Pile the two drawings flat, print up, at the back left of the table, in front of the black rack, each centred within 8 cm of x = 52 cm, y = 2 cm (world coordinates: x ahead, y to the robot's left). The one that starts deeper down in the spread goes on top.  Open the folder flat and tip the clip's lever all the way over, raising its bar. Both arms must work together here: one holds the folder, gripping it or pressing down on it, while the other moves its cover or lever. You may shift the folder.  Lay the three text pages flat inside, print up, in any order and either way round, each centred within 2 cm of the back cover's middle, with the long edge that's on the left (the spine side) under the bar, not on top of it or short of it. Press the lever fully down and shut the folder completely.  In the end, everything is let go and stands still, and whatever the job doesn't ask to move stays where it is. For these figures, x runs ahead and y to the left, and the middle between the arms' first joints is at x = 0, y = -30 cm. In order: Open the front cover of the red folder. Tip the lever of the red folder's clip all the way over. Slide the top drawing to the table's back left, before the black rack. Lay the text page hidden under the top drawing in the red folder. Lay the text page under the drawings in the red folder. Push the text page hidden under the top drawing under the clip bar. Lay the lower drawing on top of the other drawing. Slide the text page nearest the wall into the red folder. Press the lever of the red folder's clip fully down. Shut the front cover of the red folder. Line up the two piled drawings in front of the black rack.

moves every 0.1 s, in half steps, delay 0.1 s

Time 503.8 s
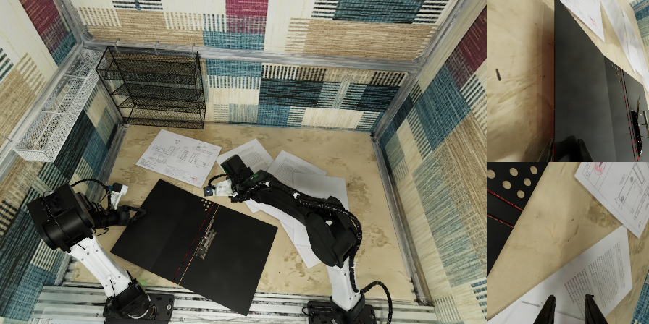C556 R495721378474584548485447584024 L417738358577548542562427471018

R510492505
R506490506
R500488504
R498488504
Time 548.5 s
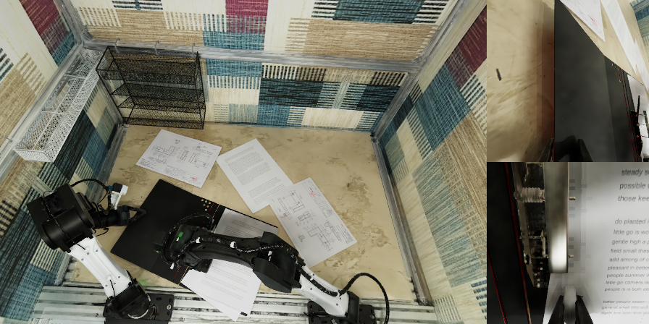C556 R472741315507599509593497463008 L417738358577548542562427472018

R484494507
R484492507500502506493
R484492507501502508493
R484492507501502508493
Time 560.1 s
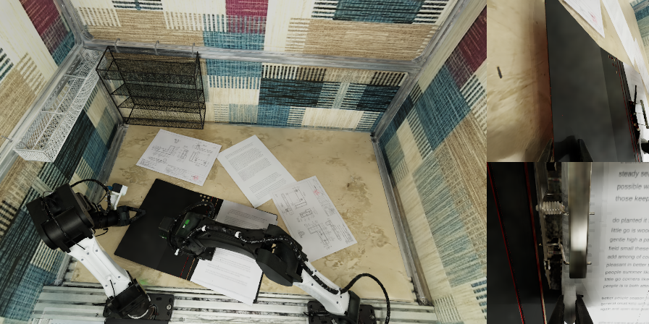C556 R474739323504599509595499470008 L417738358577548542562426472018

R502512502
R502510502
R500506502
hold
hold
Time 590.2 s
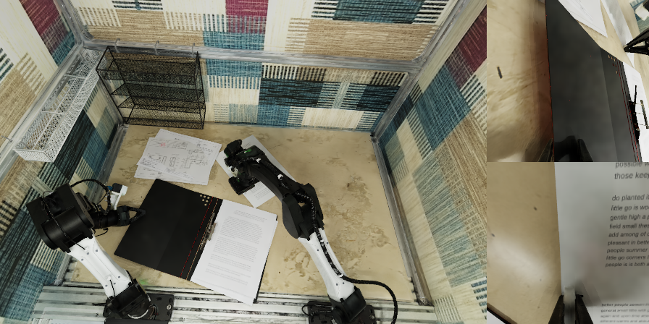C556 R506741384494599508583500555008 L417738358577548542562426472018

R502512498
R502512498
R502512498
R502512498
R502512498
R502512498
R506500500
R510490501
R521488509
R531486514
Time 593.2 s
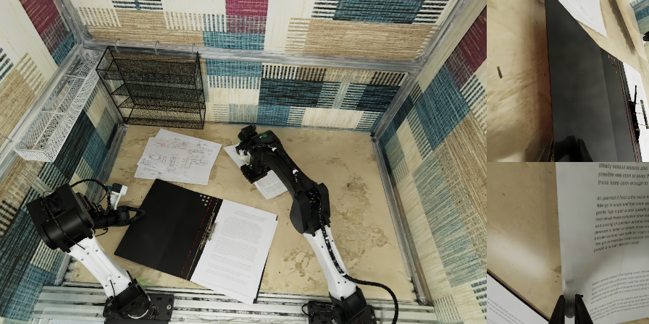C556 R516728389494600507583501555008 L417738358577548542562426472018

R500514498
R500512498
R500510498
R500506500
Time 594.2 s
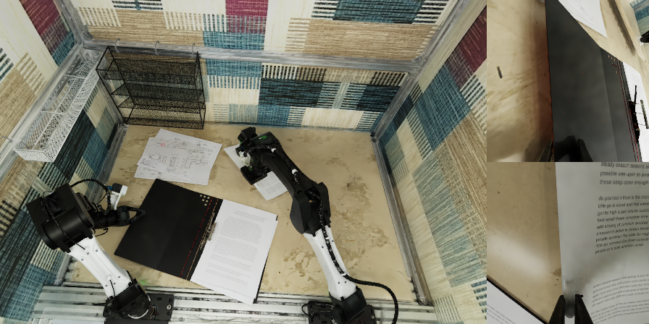C556 R519733384497600502584501555008 L417738358577548542562426472018

R551414456510524505493
R535416482517522509493
R518440471515528507493
R505472452510534505493
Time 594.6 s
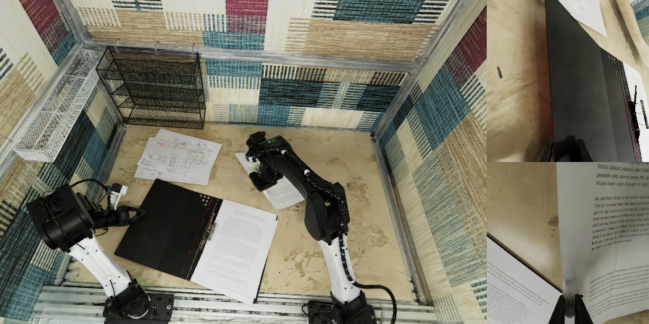C556 R525723377497600504588501548008 L417738358577548542562426472018

R502490438504534502493
R491486430506536504493
R481478435510538505493
R484478437510540505493
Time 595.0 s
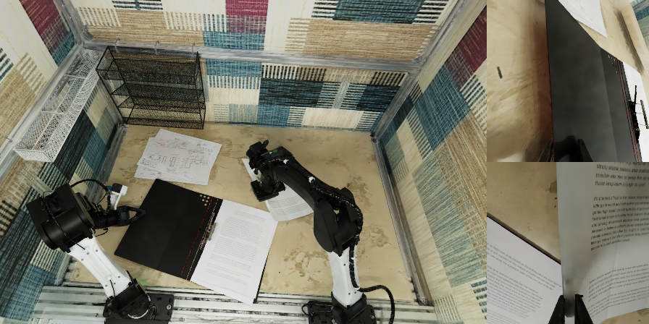C556 R525724364499600504594499534008 L417738358577548542562426472018

R483480435510542505493
R485484433508542505493
R489488435506542504493
R487488433506542504493
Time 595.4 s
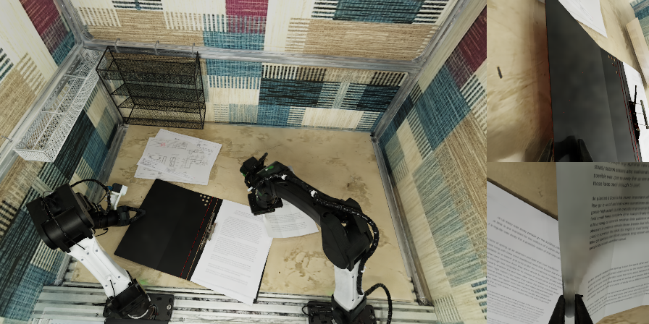C556 R523723350500600505598499519008 L417738358577548542562426472018

R487488431508544503493
R491490430506542504493
R491490428506544504493
R489490431506546504493
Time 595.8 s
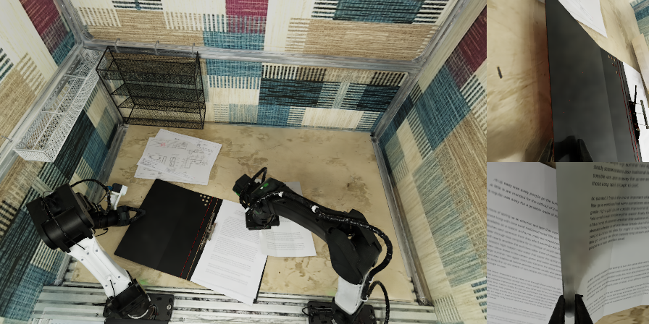C556 R520723338501600506600499503008 L417738358577548542562426472018

R491492434506544502493
R479498433506544502493
R471502436506548502493
R474504448506544502493
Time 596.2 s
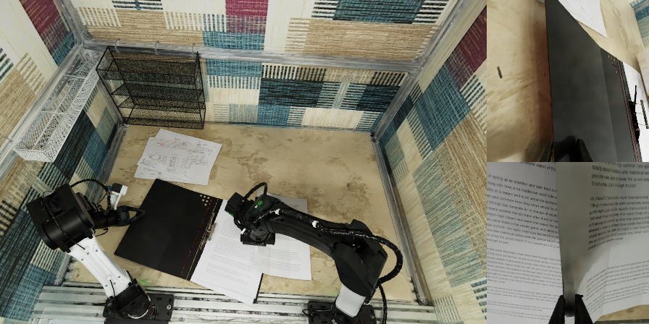C556 R517724327502600507599498488008 L417738358577548542562426472018

R459510463504536502493
R448520478504528500493
R441524488504522500493
R428530497504518500493
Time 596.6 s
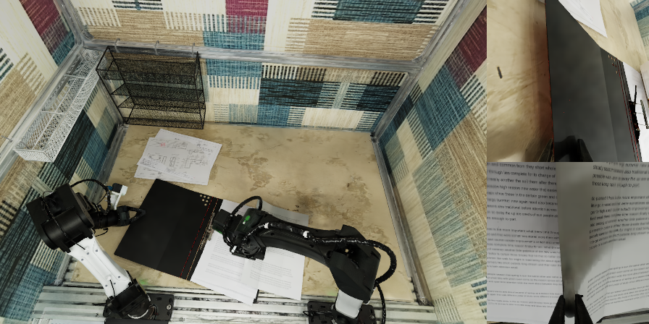C556 R508727318503600507597499475008 L417738358577548542562426472018

R424528501504514500493
R424524507504512500493
R430526509504512500493
R443524510504510498493
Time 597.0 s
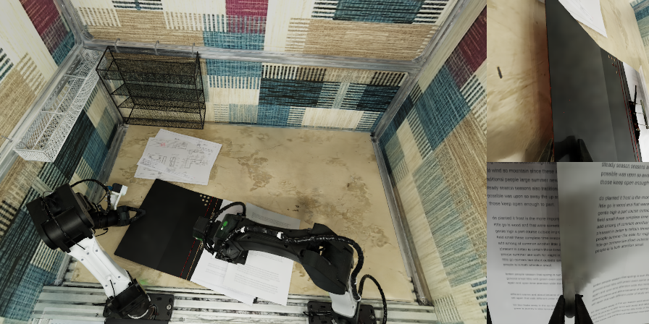C556 R497731318503600508596500472008 L417738358577548542562426472018

R453522509504508498493
R467518508502508496493
R477514510502506496493
R483512511502506494493
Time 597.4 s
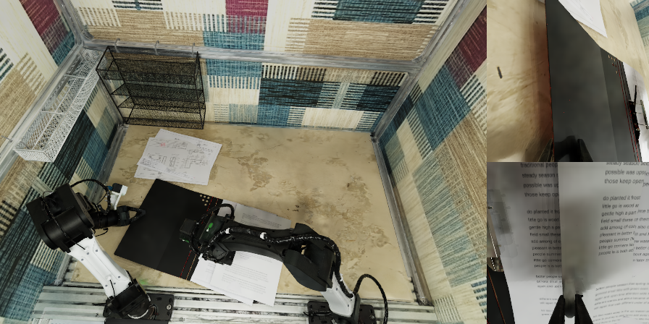C556 R487734319501600508595501469008 L417738358577548542562426472018

R489512509502504494493
R490512507502504494493
R494512506501502492493
R492512507502502494493
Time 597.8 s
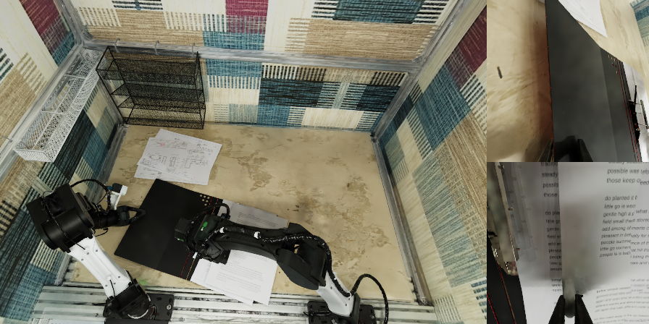C556 R484735320501600508595502469008 L417738358577548542562426472018

R493512509502502494493
R498510506502502494493
R502508506502504494493
R506506504502504494493
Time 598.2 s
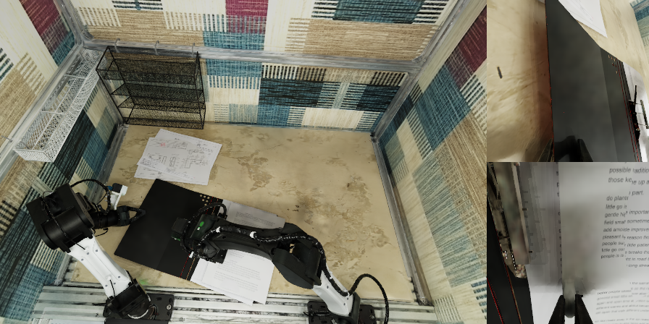C556 R482736320501600508595502469008 L417738358577548542562426472018

R506506504502502494493
R506506504502502494493
R506506504502502494493
R506506504502502494493
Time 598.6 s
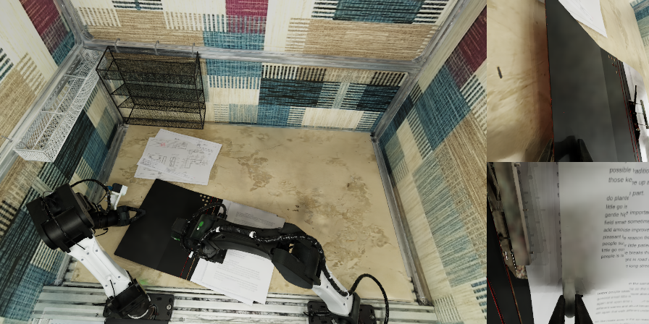C556 R482736321502600509595501468008 L417738358577548542562426472018

R506504502
R504502500
hold
hold
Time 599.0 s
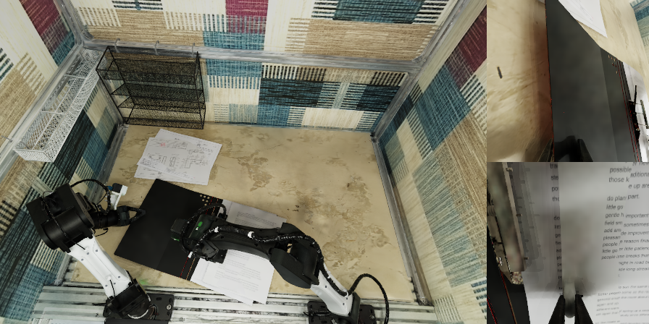C556 R483737321504599509595499468008 L417738358577548542562426472018

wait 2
R486502505
R474506508502498500493
R471508510
R476508506
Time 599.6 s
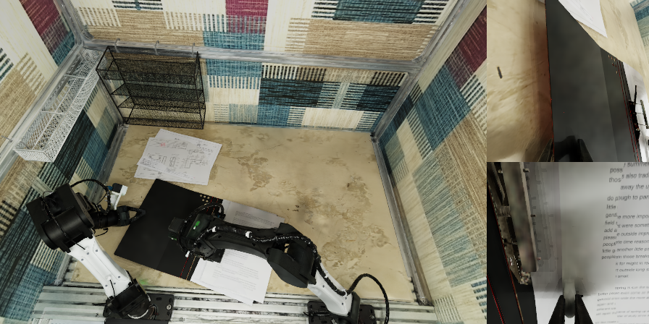C556 R479737322503599510595500468008 L417738358577548542562426472018

R484504505
R484502505
R488500505
R490502503
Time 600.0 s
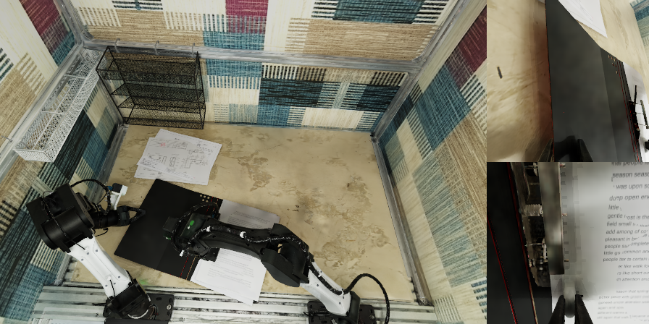C556 R476738323503599510595500468008 L417738358577548542562426472018

R490504503
R488504503
R492504503
hold
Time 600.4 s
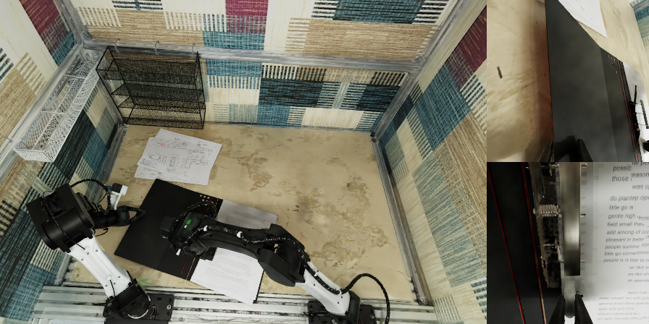C556 R474738323504599510595500468008 L417738358577548542562426472018

hold
hold
R500502500500500498514
R498502500500500500511
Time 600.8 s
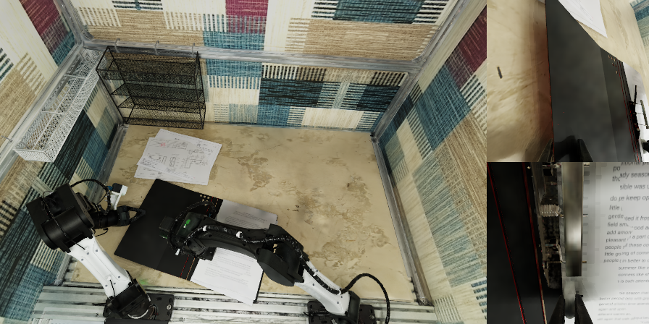C556 R474739323504599510595499468009 L417738358577548542562426472018

R498500500500500500509
hold
hold
hold
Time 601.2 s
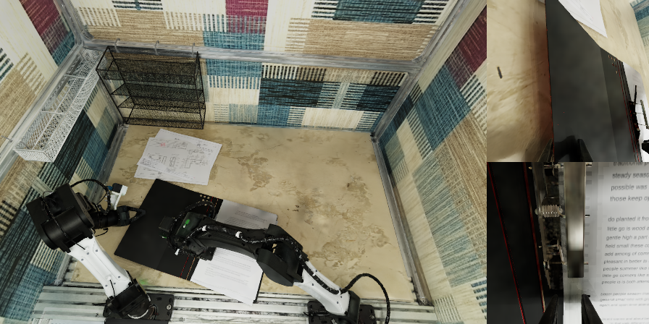C556 R474739324504599510595499468019 L417738358577548542562426472018

R502472496
R502444494
R502428502500494502500
R507424510500488504500
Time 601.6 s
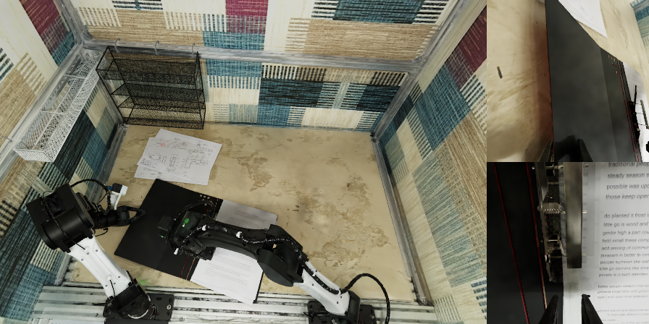C556 R473734323504599510595500468019 L417738358577548542562426472018

R515444517500474506500
R518454523499460508500
R514456533499452514500
R507456542500448522500
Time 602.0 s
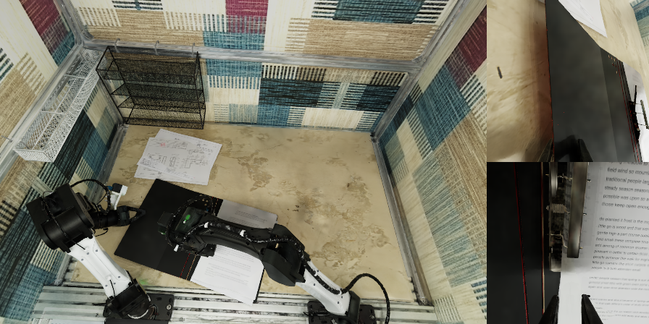C556 R476731325504599509598498482019 L417738358577548542562426472018

R501460542500444526500
R495462540500442526500
R489462539500440528500
R489464539500440528500
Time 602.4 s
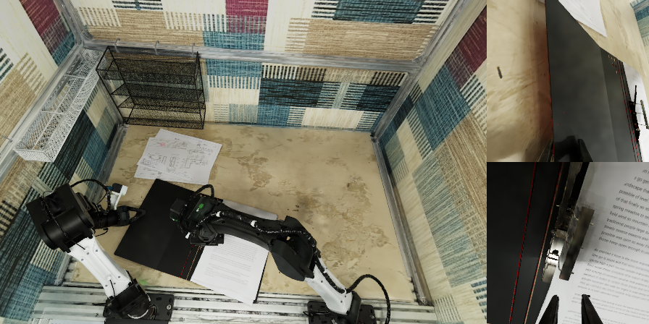C556 R479730332496600507600503506019 L417738358577548542562426472018

R491464537500440528500
R491460539500440530500
R491460537500440530500
R491458537502440530500
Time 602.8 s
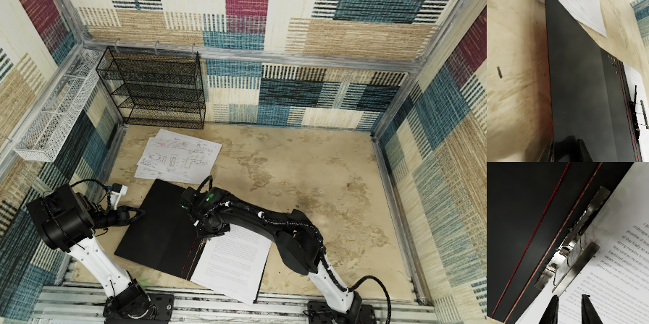C556 R481730338489599502595510531019 L417738358577548542562426472018

R490460535502438530500
R490460533502438530500
R488462533502438530500
R484464533502438530500
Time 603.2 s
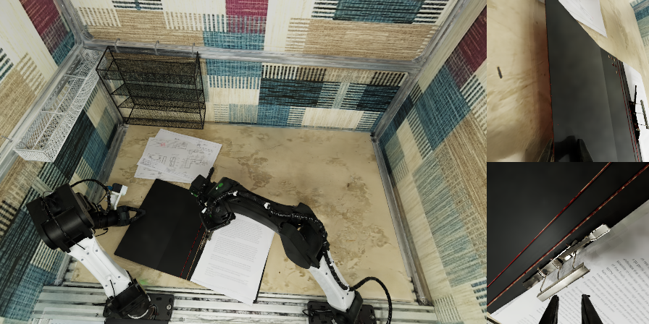C556 R482730343483598497585517551019 L417738358577548542562426472018

R482470533500438530509
R484486529498438526509
R488504525496438522512
R491512521493438521508
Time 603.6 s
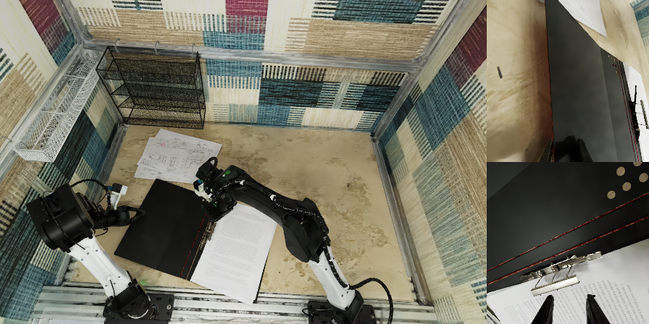C556 R481727350473596492564524573030 L417738358577548542562426472018

R491510519494438523511
R489504519494440523508
R489502517496440524512
R491504515494440523508
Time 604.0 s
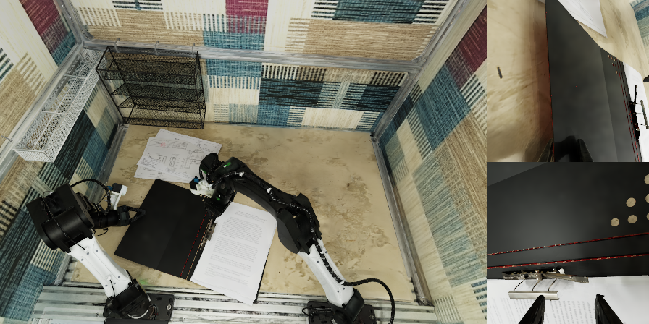C556 R479730356470594484541528587045 L417738358577548542562426472018

R496512502493454519505
R500516494491468515500
R505516484491480509500
R497514486491486511500
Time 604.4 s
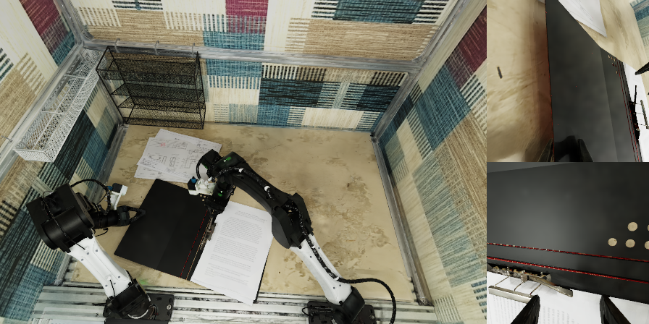C556 R479732358470593478524530593050 L417738358577548542562426472018

R495520488491492509500
R495524490493494509500
R494524494493496511500
R492518497495496510500
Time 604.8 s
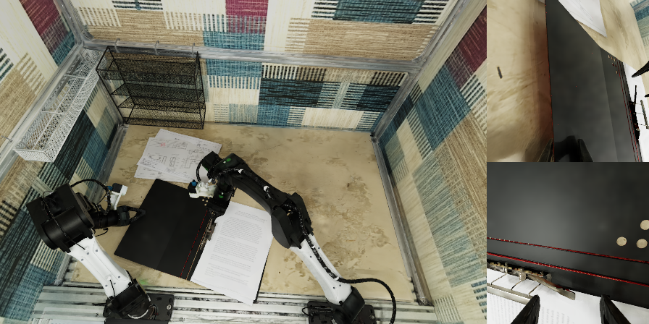C556 R481736356472593475522531592050 L417738358577548542562426472018

R488502501497496512500
R486496501497496512500
R488496499497498512500
R490496499495498512500
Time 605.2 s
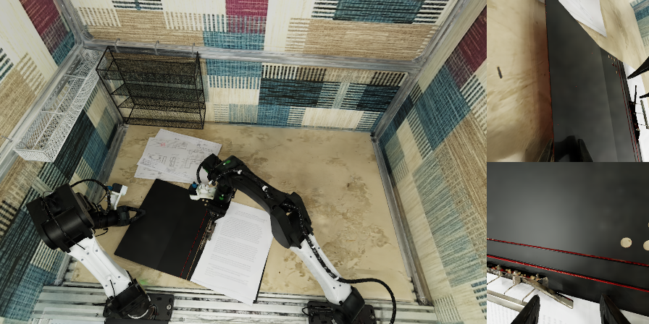C556 R480737357471593476522531593050 L417738358577548542562426472018

R490496499495498512500
R492492499497498510500
R496494500499498508500
R498494500
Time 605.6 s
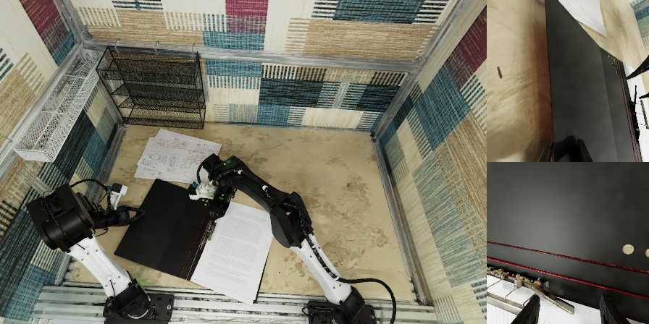C556 R479738356468591474520533592050 L417738358577548542562426472018

R498490500
R496486502
R498488502
R500488502
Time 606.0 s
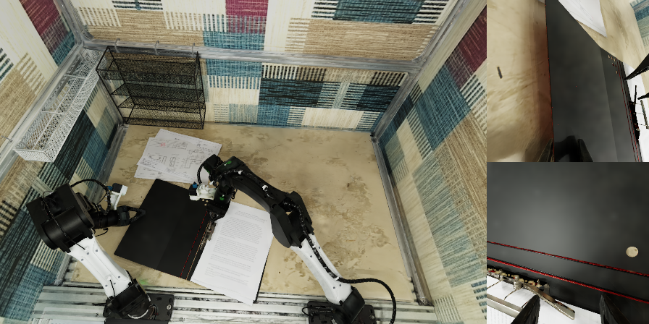C556 R479738356467590473519535592050 L417738358577548542562426472018

R500488502
R500488502
R500488502
R500490502
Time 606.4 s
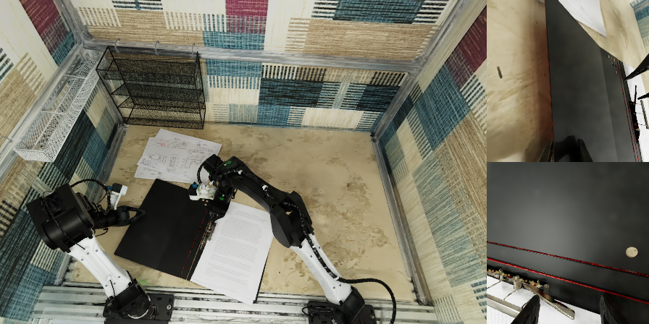C556 R479738356467590473519535592050 L417738358577548542562426472018

R500492502
R500494500
hold
hold
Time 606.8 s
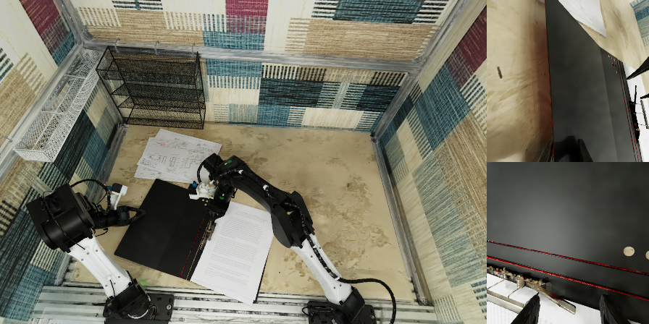C556 R479737356466590474519534592050 L417738358577548542562426472018

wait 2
R499502486498500494500
R496502472497500490500
R493502464497500490500
R491500463497500492500
R494500472
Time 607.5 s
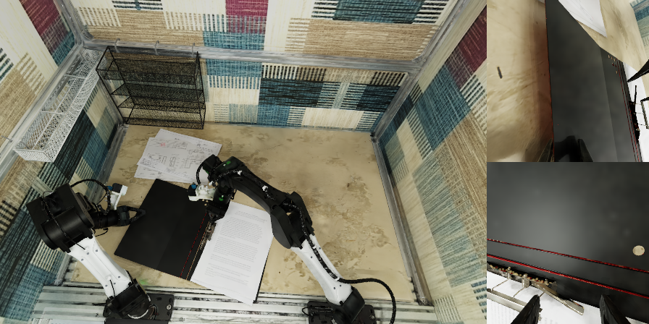C556 R479737353469591472519535592050 L417738358577548542562426472018

R495500488
R495486492502502494500
R495474486499502490500
R493462480499502492500
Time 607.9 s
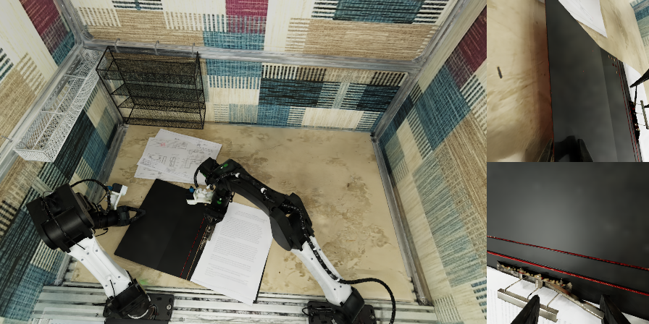C556 R478734351470591472519534592050 L417738358577548542562426472018

R492464472497502492500
R499484460493502488500
R499480458495502490500
R495472460499502492500
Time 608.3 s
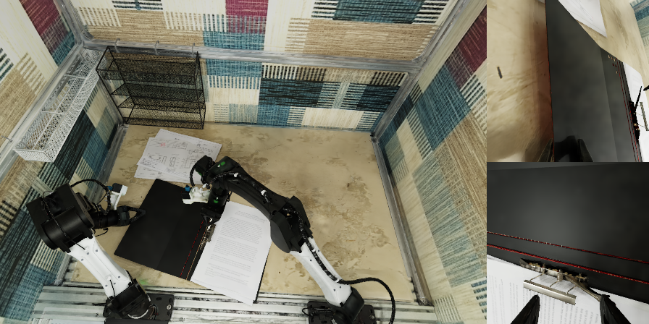C556 R476729347472591471519535592050 L417738358577548542562426472018

R493466458501504492500
R493472452501504490500
R492484448501504486500
R494502446503504486500
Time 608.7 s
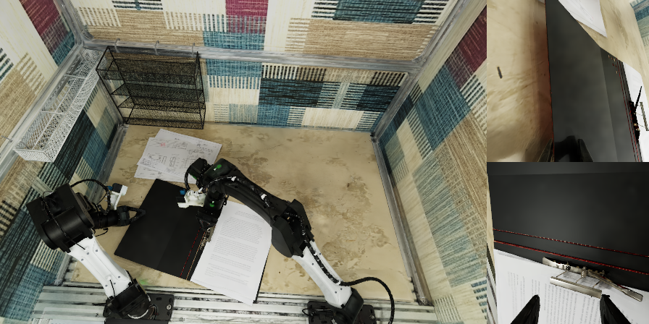C556 R474722340473592472519534592050 L417738358577548542562426472018

R492512446503506488500
R491520453505506490500
R482520465508506495500
R480524473510506495500
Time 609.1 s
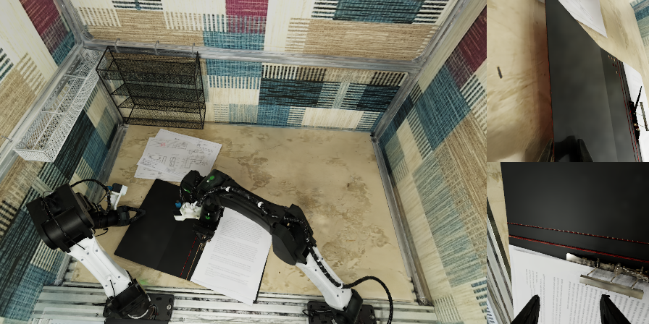C556 R474724331478593471521533592050 L417738358577548542562426472018

R482530477508506495500
R483534481508506495500
R483536483508506495500
R485534489508504495500
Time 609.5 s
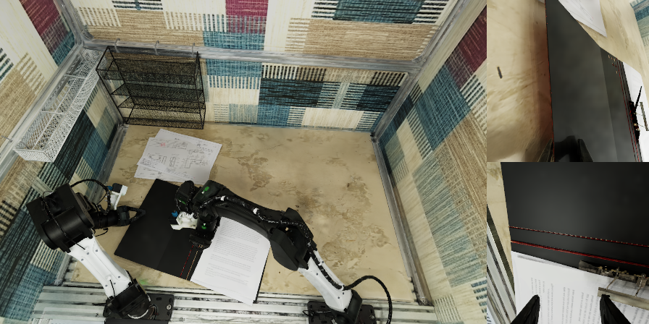C556 R472729326481594473523531592050 L417738358577548542562426472018

R487532493508504497500
R490524499506504498500
R494526498506504496500
R492522501506504498500
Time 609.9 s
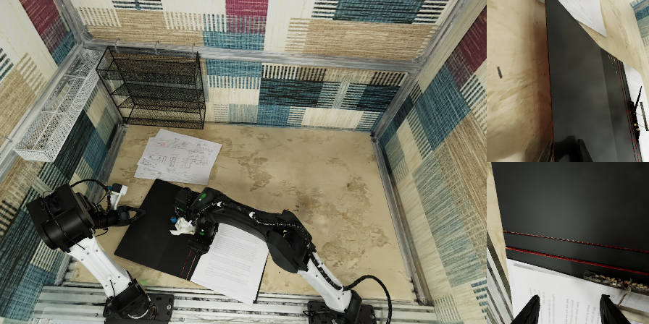C556 R471732324482595475524529593050 L417738358577548542562426472018

R492526497506502496500
R494530494504502494500
R494530496504502494500
R496536496504502494500
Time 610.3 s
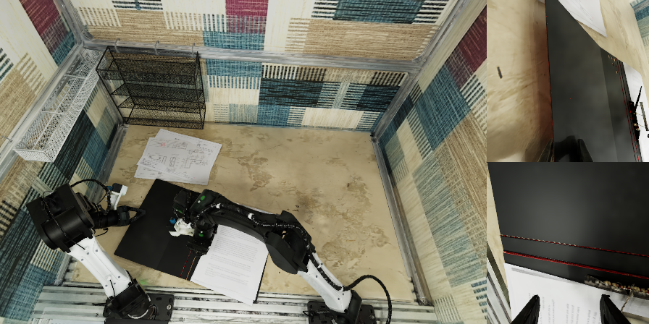C556 R470733324482595476524528593050 L417738358577548542562426472018

R498536498502502494500
R500536498502502494500
R500532498502502494500
R500530498502502494500
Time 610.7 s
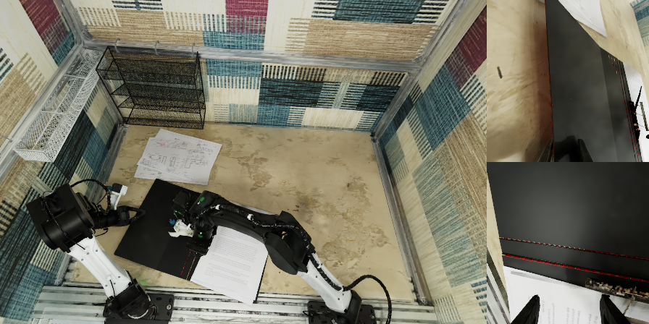C556 R470734324482596477525527593050 L417738358577548542562426472018

R500528498502502494500
R500528498502502494500
R500526498500502494500
R502526498500500494500
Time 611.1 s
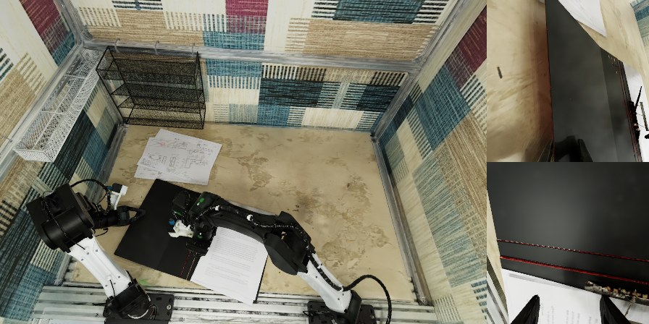C556 R470734323482596478525526593050 L417738358577548542562426472018

R502522500
R502516500
R500506500
hold
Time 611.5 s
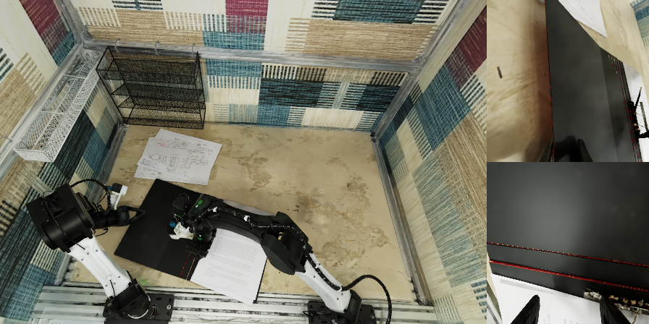C556 R470738323485596477526526593050 L417738358577548542562426472018

R498496500
R498496502
R498496502
hold
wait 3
